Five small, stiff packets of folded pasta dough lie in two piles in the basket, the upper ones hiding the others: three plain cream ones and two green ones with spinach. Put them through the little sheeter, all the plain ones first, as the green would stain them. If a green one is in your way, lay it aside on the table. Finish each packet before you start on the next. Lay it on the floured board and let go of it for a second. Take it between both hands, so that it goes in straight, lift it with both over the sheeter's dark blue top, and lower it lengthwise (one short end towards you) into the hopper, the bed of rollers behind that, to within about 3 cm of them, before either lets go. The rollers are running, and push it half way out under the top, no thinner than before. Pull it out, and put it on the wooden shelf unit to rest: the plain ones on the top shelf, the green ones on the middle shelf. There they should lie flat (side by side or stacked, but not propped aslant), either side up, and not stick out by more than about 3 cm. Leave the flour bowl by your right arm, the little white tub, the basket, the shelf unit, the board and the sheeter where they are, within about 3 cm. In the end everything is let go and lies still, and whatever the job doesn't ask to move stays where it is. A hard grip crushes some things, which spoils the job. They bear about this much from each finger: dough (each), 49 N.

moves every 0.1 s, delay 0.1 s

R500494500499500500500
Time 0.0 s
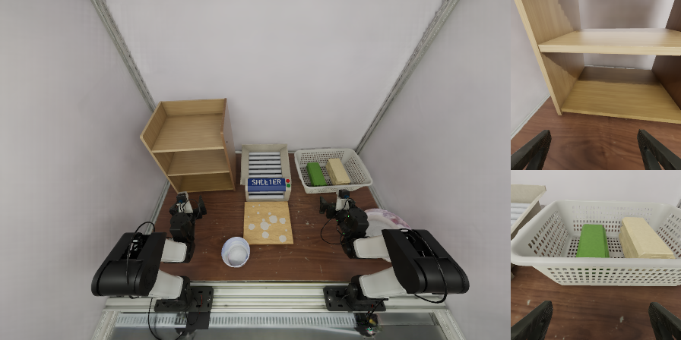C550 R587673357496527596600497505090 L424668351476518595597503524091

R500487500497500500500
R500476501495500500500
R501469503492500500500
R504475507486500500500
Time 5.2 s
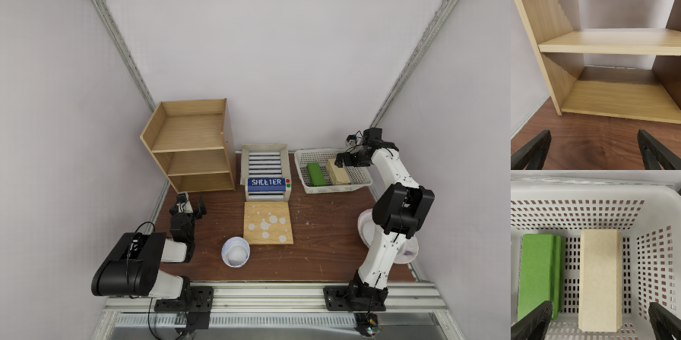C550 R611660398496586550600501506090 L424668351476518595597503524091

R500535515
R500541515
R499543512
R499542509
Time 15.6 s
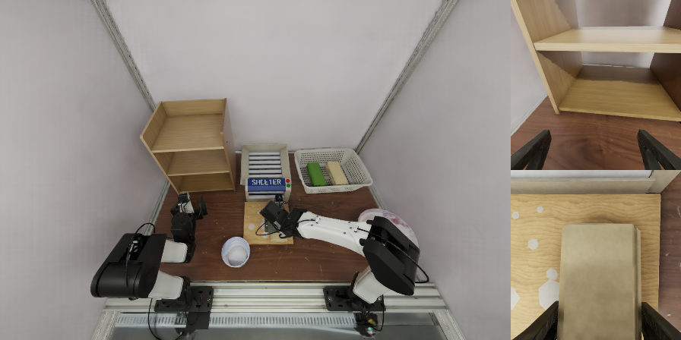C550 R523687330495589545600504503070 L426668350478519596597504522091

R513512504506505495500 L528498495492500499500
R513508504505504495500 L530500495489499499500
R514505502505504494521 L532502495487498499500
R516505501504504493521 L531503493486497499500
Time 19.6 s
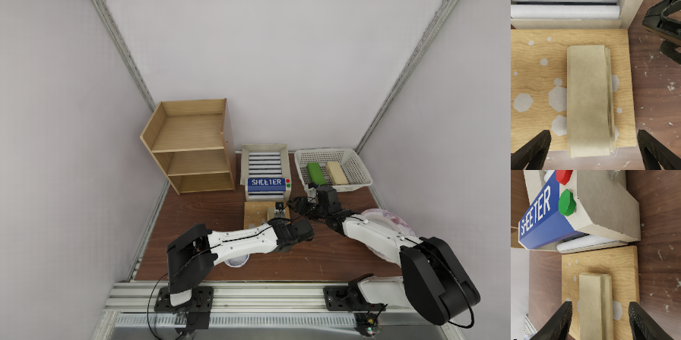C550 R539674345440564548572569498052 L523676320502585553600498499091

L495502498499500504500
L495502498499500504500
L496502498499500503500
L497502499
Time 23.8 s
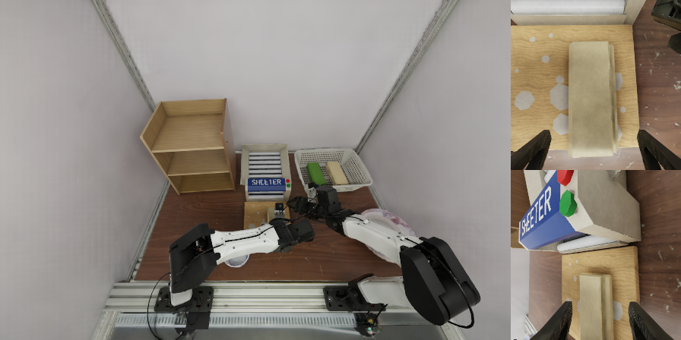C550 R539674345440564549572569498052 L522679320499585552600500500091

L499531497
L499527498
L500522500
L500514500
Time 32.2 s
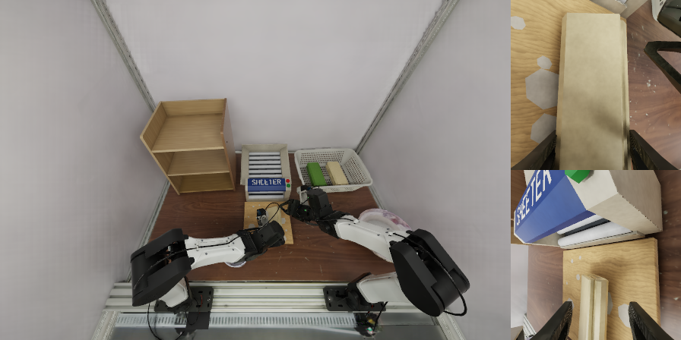C550 R532677343440564547572569499052 L520685318540578549588453502070

R492505498497501500500
R486509497496501501500
R483512497495502501500
R487511500495503501500
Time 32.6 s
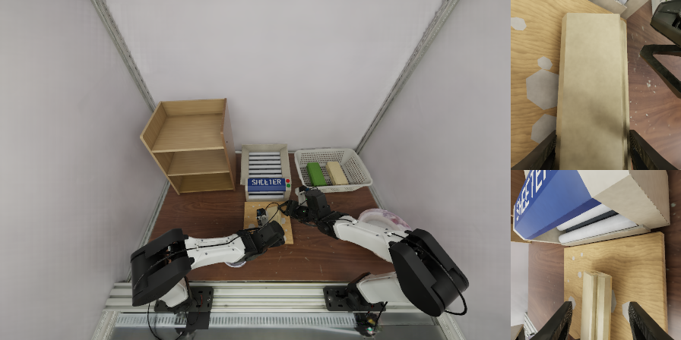C550 R529678341439565545572569498052 L519685318540577549588453502070

R488509504497503501500
R489506507500503501500
R488507507
R489507506
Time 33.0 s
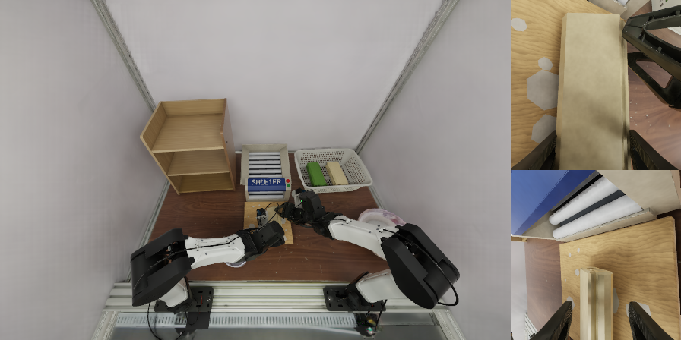C550 R526681340440567543573569495052 L519685318540577549588453502070

R491505506
R492505506
R491506506
R491507505
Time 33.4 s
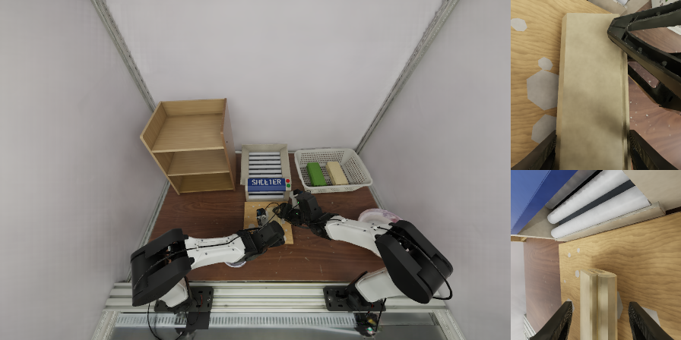C550 R524683341440567544572569495052 L519685318540577549588453502070

R492506505
R494503505
R496502506
R497502505500501501495
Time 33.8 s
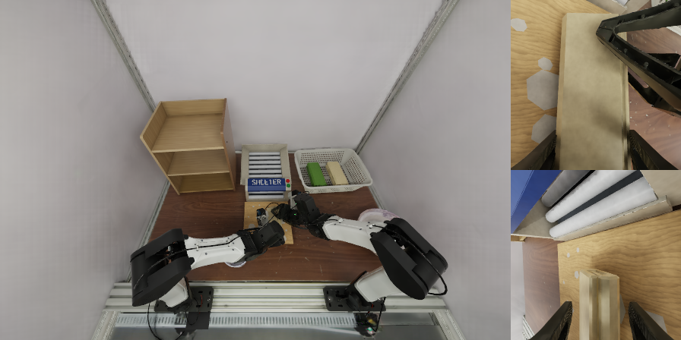C550 R523684341440567544572569495052 L519685318540577549588453502070

R497502505500501501495
R497503504500501501494
R497502504500501501494
R498500503500501500495
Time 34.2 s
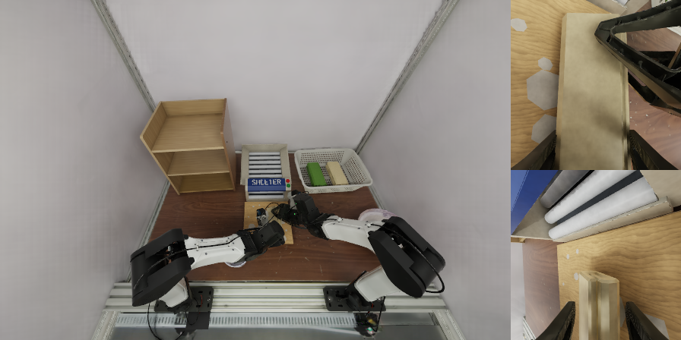C550 R523685341440567544572569494043 L519685318540577549588453502070

R498498502
R499498501
hold
R501502498
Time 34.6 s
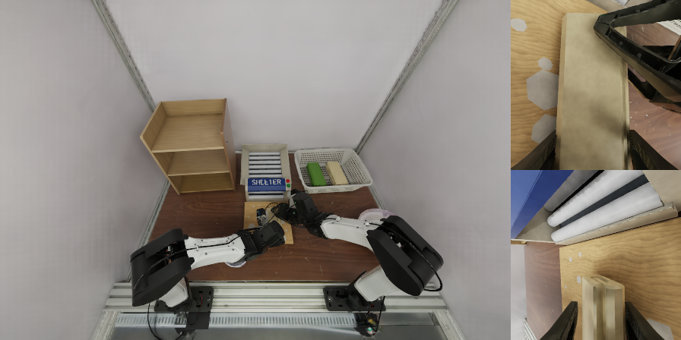C550 R522684342440566545572569494041 L519685318540577549588453502070

R501502499500500500495
R501502499500500500495
R501502498500500500494
R501502498500500500494
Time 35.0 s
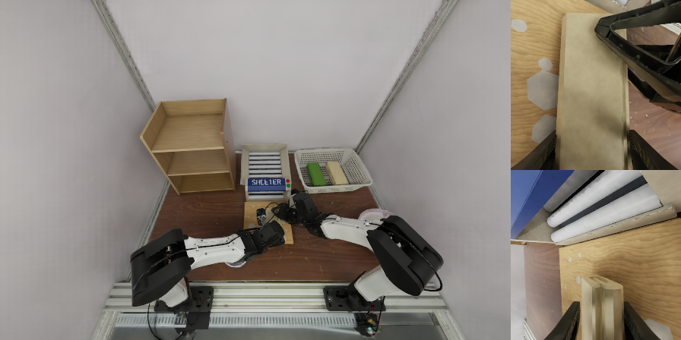C550 R522684342440566546572569494036 L519684319540577550588453502070

R501502498499499500494
R500502498499499500494 L501502499
R500502498499499500494 L501502498
R500502498499499500495 L501502499
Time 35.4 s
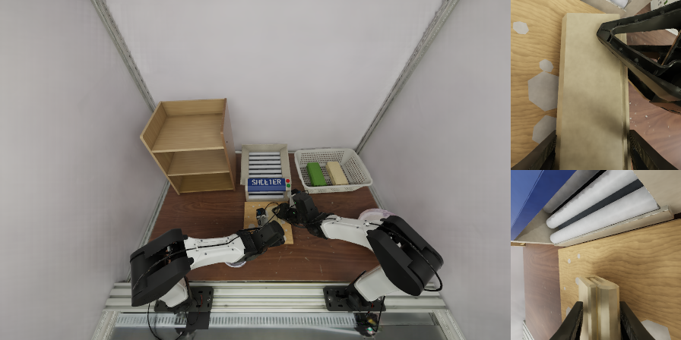C550 R522684343441566546572569494031 L519684319540577550588453502070

R500501498499499500495 L500502499
R500501498499499500507 L500502499
R500501498 L501502499
R500501498 L501502499
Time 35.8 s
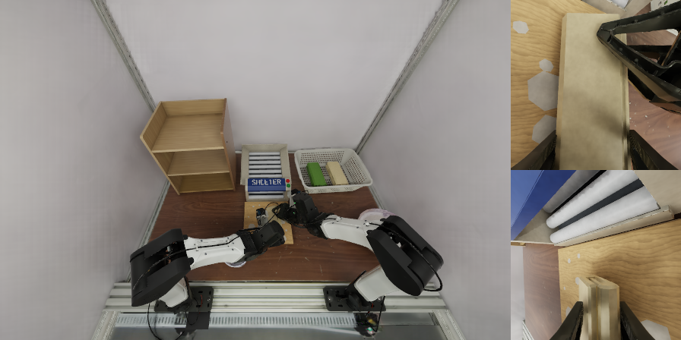C550 R522684343441566546572569494031 L519684319540577550588453503070

R500501498 L500502499
R500501498 L500502499
L500502499
hold
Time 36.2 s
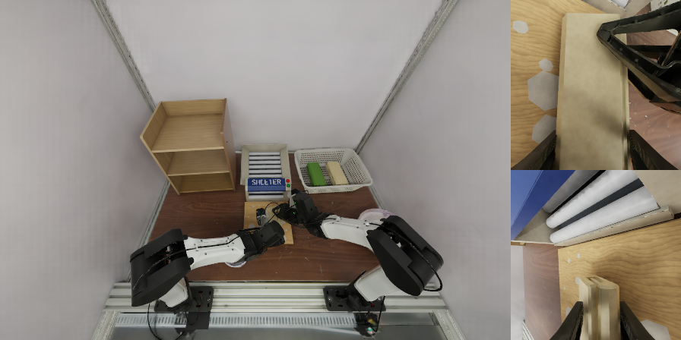C550 R522684343441566546572569494031 L519684319540577550588453503070

hold
hold
hold
hold
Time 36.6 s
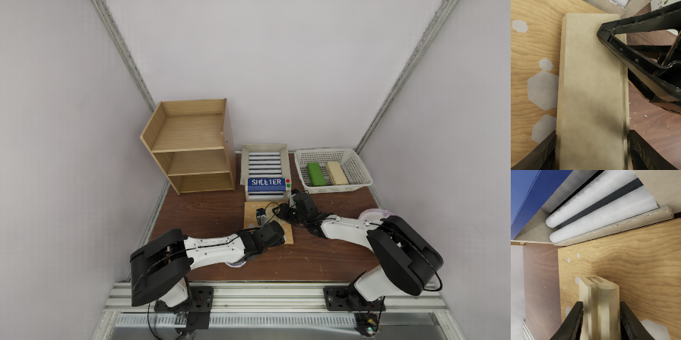C550 R523684343441566546572569494031 L519684319540577550588453503070

hold
hold
R500495500500500501500 L500496500
R500490500501500501500 L500490500501500502500
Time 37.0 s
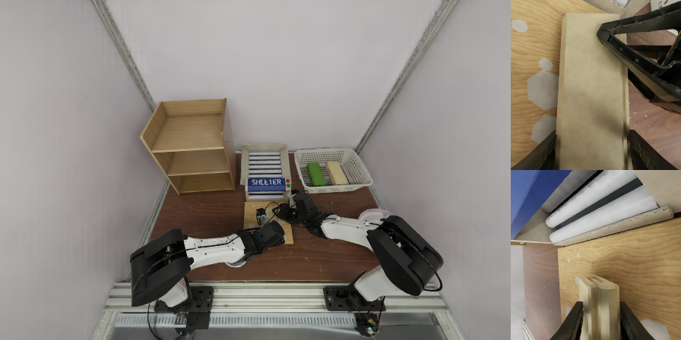C550 R523684342441566546572569493031 L519684319540577549588452503070

R500480500502500503500 L500481500502501503500
R500470500503501505500 L499471501503501505500
R500457500504501507500 L497459502505500507500
R498448501505501508500 L496452502506500508500
